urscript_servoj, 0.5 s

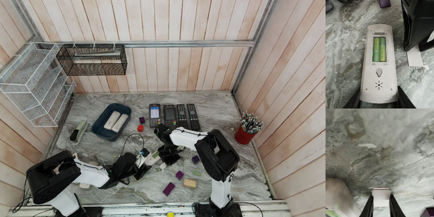R joints 38 106 65 -49 -11 89, 230 -85 14, -13 16 -98, -78 -63 0, 24. L joints -52 95 24 32 -2 -2, 227 17 13, 50 -60 -63, -77 -64 0, 48. Camera -138 -68 891, 64 -1 -77, -2 -100 -1
servoj([0.6575, 1.8517, 1.1357, -0.8544, -0.1928, 1.5527]) # right
rq_move(189) # right
servoj([-0.9134, 1.6534, 0.4186, 0.5586, -0.0384, -0.0418]) # left
rq_move(122) # left

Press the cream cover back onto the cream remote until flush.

servoj([0.6596, 1.8057, 1.2556, -1.0330, -0.1915, 1.5549]) # right
rq_move(201) # right
rq_move(141) # left
